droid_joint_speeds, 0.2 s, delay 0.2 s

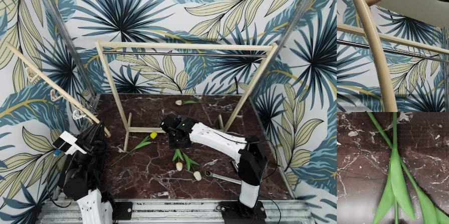R joints 52 109 92 -63 13 49, 275 -11 124, 26 0 -97, 3 -100 1, 48. L joints 28 30 21 66 45 -50, 194 268 436, 69 -44 58, -56 -83 4, 7. Camera -109 60 881, 62 -2 -79, -1 -100 2

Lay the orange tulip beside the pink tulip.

[-0.25, 0.48, -0.11, 0.51, -0.12, -0.20, 0.61, 0.00, 0.00, 0.00, 0.00, 0.00, 0.00, 1.00]
